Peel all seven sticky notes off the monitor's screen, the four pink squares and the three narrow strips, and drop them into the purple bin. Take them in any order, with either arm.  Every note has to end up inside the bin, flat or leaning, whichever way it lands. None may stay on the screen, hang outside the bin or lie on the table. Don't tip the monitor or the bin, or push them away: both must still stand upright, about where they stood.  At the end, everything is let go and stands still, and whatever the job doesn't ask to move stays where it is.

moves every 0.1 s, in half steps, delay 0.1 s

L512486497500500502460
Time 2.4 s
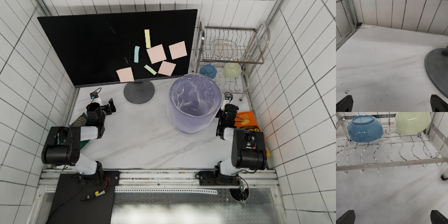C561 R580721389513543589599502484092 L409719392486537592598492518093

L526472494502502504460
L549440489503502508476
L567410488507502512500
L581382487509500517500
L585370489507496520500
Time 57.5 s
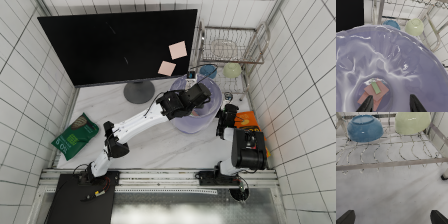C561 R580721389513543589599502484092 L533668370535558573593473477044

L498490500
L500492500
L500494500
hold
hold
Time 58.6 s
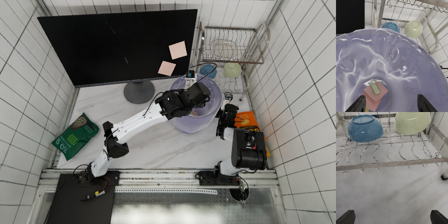C561 R580721389513543589599502484092 L533665370536557574593470478083

L428442529495492482510
L405438538494488472506
L397442540492486465500
L397470542491488459500
L407486548491488453500
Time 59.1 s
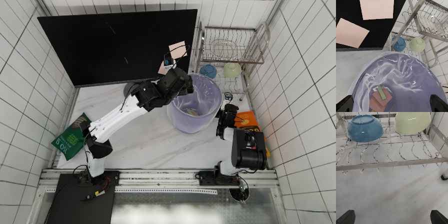C561 R580721389513543589599502484092 L512652377535553577590458488092

L410510552493488447500
L412516559496484440500
L436530562502478436500
L460532568506472434500
L505546572510464439500
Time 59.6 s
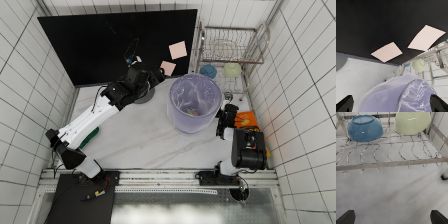C561 R580721389513543589599502484092 L486656387533546582575434508092

L535562578512458445500
L555570582513454453500
L563588582513454461500
L555586576510462471500
L540572569507470478500
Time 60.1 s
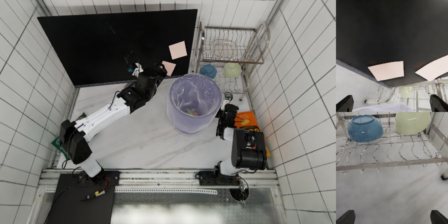C561 R580721389513543589599502484092 L492669402519534592549415521092

L523542556507480484500
L517516545509488487500
L514504531507494490500
L513508521504498494500
L513520517
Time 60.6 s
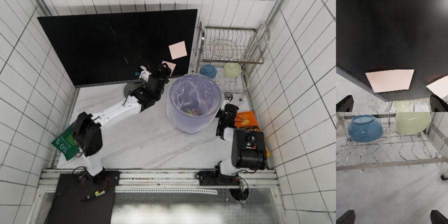C561 R580721389513543589599502484092 L494671407513529595541411522092

L513528515
L513530513
L513530513
L511528511
L506516506
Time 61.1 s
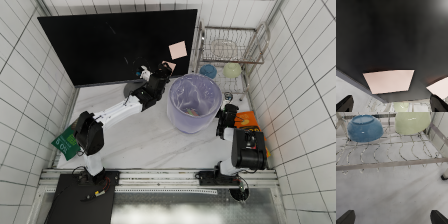C561 R580721389513543589599502484092 L495674408513529595541411522092

L502502502
L500496500
hold
hold
hold
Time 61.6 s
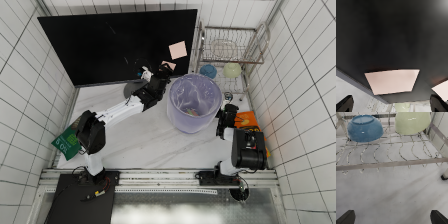C561 R580721389513543589599502484092 L495675409513529595541411522092

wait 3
L502500504
L503500510
L503500518
L507502522
L508510525
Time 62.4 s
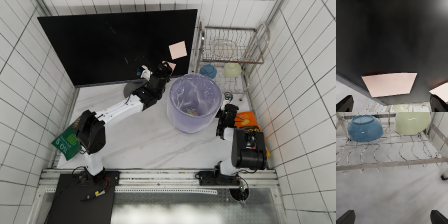C561 R580721389513543589599502484092 L495673411513528595539411521092

L510518525
L510520525
L508516525
L507514520
L507512518
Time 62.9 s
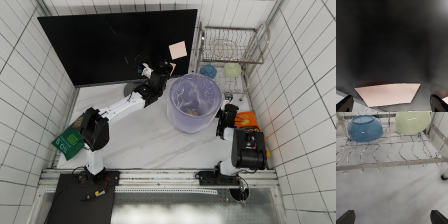C561 R580721389513543589599502484092 L496675415513529595539411522092

L507514512
L507514510
L506512506
L506510506
L506508504
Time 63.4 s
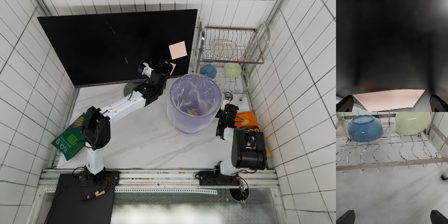C561 R580721389513543589599502484092 L496676417513529595540411522092

L506508504
L506508504
L504508504
L502508504
L502508502
L500506502
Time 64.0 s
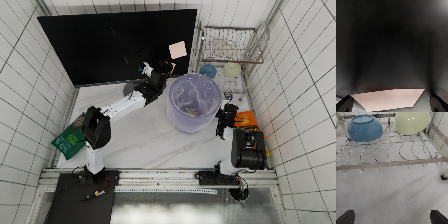C561 R580721389513543589599502484092 L497676417514529595541411522092

L500506502500500500495
L498506502500500500495
L498506502498500500490
L496508500498498502490
L496508500498498502490
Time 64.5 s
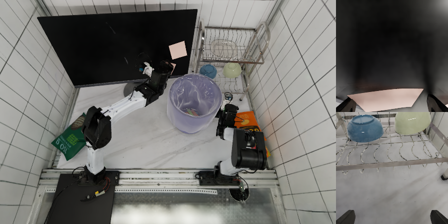C561 R580721389513543589599502484092 L497676417514529595540411521081

L494506500498498502490
L494506500498498502490
L494506500498498502492
L494506500498498502495
L494506500498498502495
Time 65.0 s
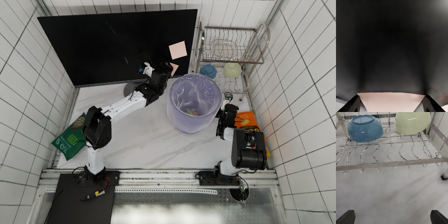C561 R580721389513543589599502484092 L497676417515529595540411521075

L494506500498498502505
L494506500
L494506500
L496506500
L494506500
L496504500
L496502500
hold
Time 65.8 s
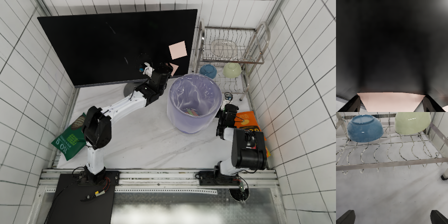C561 R580721389513543589599502484092 L497677417514530595541411522075

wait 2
L496496494
L495492488
L490480471500504500500
L485468457500508500500
L476434436502522502500
L477386422506536498500
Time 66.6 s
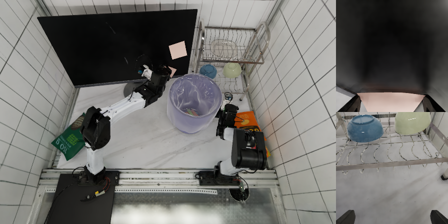C561 R580721389513543589599502484092 L493682414512536593546415527075

L484346403512554501500
L491332389516568505500
L514350381515576515500
L536378378512578525500
L579410387512574539500
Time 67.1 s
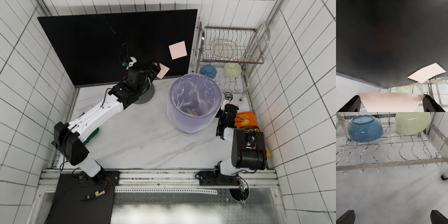C561 R580721389513543589599502484092 L485656398535534587555417510075

L611418395513568547500
L644440403517556553500
L664474412518546557500
L661524424518532563500
L647548433520520563500
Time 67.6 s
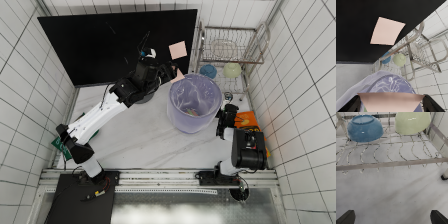C561 R580721389513543589599502484092 L511648383549542577577438484075

L616546441525512556500
L594532446527510546500
L561512460526508532500
L544494473523508519500
L527478482518508507519
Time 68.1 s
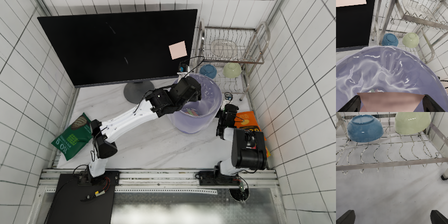C561 R580721389513543589599502484092 L528662375539550577591468475075

L521468483514506499519
L521462483510508493512
L523462481509508491500
L525464480507510488500
L525464480507508488500
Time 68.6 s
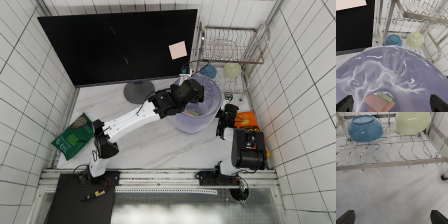C561 R580721389513543589599502484092 L528663376536549579593475474092

L523464481507508488500
L517468487505506488500
L508476495504504492500
L502484500502502494500
L498488500
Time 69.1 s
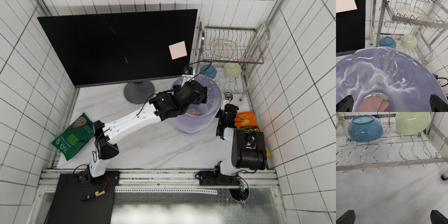C561 R580721389513543589599502484092 L531660373540546580591472470092

L496492498
L496494498
L496496498
L494496498
L494496498
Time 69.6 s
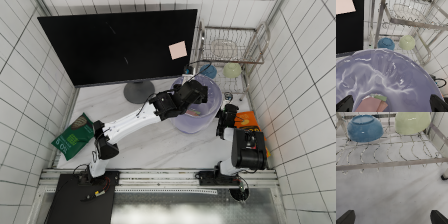C561 R580721389513543589599502484092 L532659373541545580591471470092

L496498500
L498506500
L500510500
L502512500
L500510500
L500510502
L500508500
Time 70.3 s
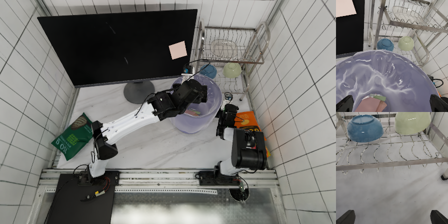C561 R580721389513543589599502484092 L531658373541544579590470469092

L500504500
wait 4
R510484505 L480500501498500504500
R518470507502498500500 L458498499498500506500
R533436512504494502500 L416490495497500510500
R543404519508490501500 L380474496499500512500
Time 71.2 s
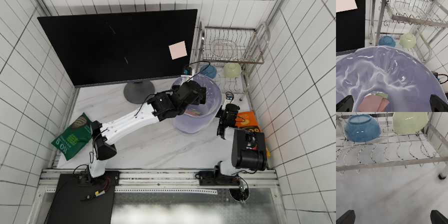C561 R583719390514543589599502483092 L528661372540548578591474469092

R543372517508486501500 L348458496503498510500
R536364508506482500500 L336452496505500510500
R516364497500478500500 L334464491505502512500
R501368490494476502500 L340474492505502514500
R475372486490476501500 L342488490505504518500
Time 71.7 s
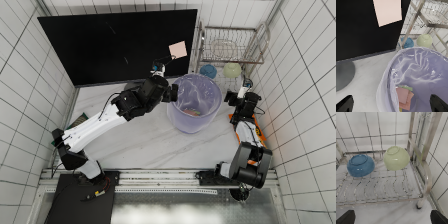C561 R594688394511532594599502488092 L493653372534548581594479472092

R457376483488476501500 L347494486505504520500
R431388482484478501500 L347498482507506520500
R413398482482480501500 L347496480507506518500
R383420483480482499500 L349498476509506519500
R373436482478486495500 L353498475509506519500
